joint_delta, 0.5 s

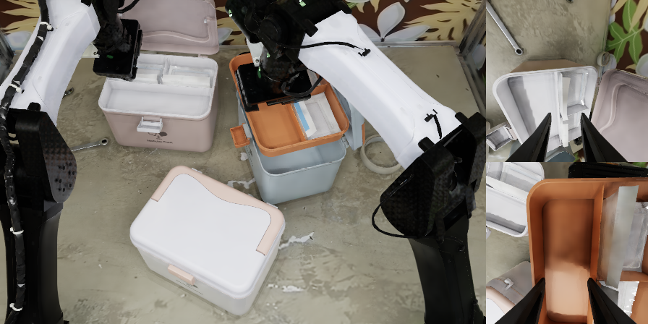R joints 35 124 133 -82 6 20, 393 -42 209, 28 6 -96, 24 -97 1, 60. L joints -11 131 134 -71 -1 -94, 515 210 174, 35 -4 -93, 93 -12 36, 42. Camera -98 16 789, 54 -2 -84, -3 -100 0

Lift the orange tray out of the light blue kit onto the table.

R501504503495503500536 L500500500500500500499
